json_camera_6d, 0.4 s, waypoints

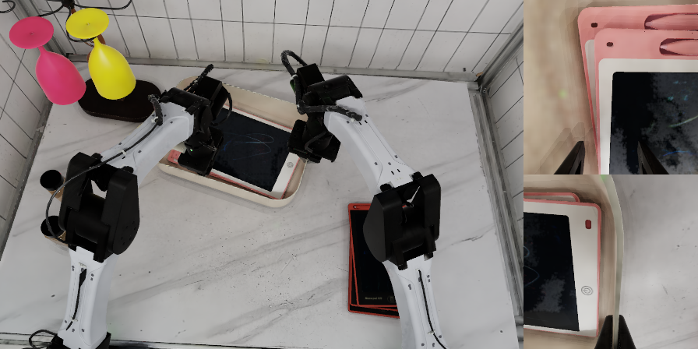R 104 -37 914, -8 41 91, 94 33 -7, 3. L -129 -26 945, 3 38 92, 36 -87 35, 44. Camera 877, 1 -43 -90
{"right": {"position": [0.104, -0.037, 0.914], "rotation": [0.332, -0.847, 0.416, 0.940, 0.335, -0.070], "gripper": 0.003}, "left": {"position": [-0.129, -0.026, 0.945], "rotation": [-0.933, -0.323, 0.159, 0.359, -0.866, 0.348], "gripper": 0.044}}

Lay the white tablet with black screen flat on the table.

{"right": {"position": [0.104, -0.037, 0.914], "rotation": [0.340, -0.845, 0.414, 0.938, 0.338, -0.079], "gripper": 0.000}, "left": {"position": [-0.132, -0.022, 0.959], "rotation": [-0.924, -0.345, 0.163, 0.381, -0.867, 0.322], "gripper": 0.045}}
